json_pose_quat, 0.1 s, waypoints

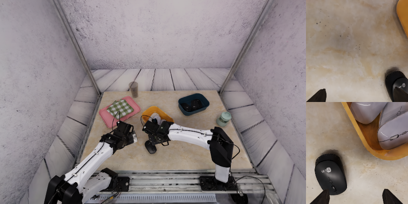R 236 32 102, 33 5 -94, 26 -96 4, 66. L 231 224 110, 46 -8 -88, 27 -94 22, 85. Camera -124 63 885, 65 0 -76, -1 -100 -1
{"right": {"position": [0.236, 0.032, 0.102], "rotation": [0.004, -0.977, -0.135, -0.167], "gripper": 0.066}, "left": {"position": [0.231, 0.224, 0.110], "rotation": [0.079, 0.957, 0.159, 0.228], "gripper": 0.085}}

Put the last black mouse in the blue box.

{"right": {"position": [0.216, 0.052, 0.092], "rotation": [0.027, -0.966, -0.168, -0.195], "gripper": 0.065}, "left": {"position": [0.251, 0.274, 0.120], "rotation": [0.018, 0.960, 0.085, 0.267], "gripper": 0.086}}
